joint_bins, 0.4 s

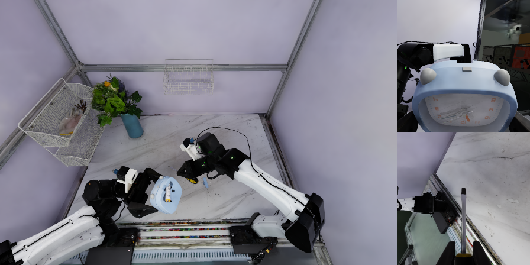R joints 43 74 68 -39 -32 25, 188 0 258, 5 79 -61, 55 -54 -64, 17. L joints -44 42 23 53 57 -33, 63 53 368, -24 -93 29, -96 27 9, 90. Camera -119 -59 882, 63 -2 -77, -2 -100 0

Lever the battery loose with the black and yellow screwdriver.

131 150 123 152 144 106 0 128 128 128 128 128 128 195
